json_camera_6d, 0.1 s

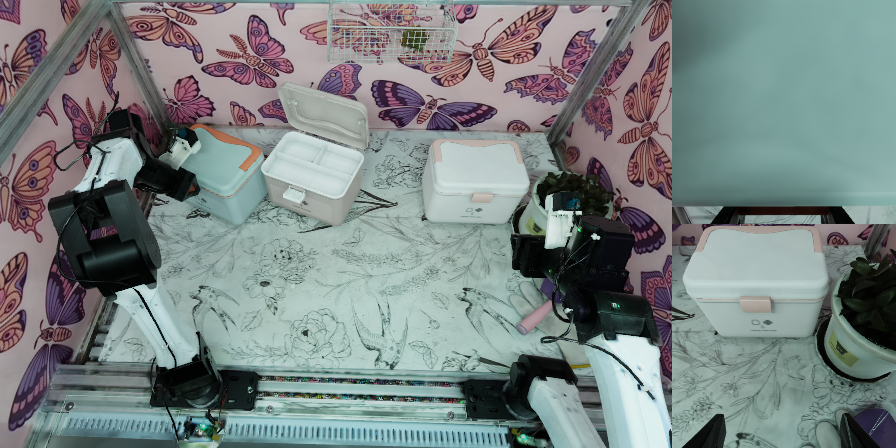R 368 29 739, 3 -36 93, 100 2 -2, 70. L -344 -86 924, 23 16 96, 88 40 -28, 42. Camera 842, -1 -56 -83
{"right": {"position": [0.368, 0.029, 0.739], "rotation": [0.011, -0.931, -0.364, 1.000, 0.021, -0.023], "gripper": 0.070}, "left": {"position": [-0.344, -0.086, 0.924], "rotation": [0.424, -0.904, 0.050, 0.875, 0.395, -0.278], "gripper": 0.042}}

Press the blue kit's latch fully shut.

{"right": {"position": [0.368, 0.029, 0.739], "rotation": [0.012, -0.932, -0.363, 0.999, 0.022, -0.023], "gripper": 0.070}, "left": {"position": [-0.342, -0.098, 0.933], "rotation": [0.399, -0.910, -0.114, 0.871, 0.415, -0.263], "gripper": 0.000}}
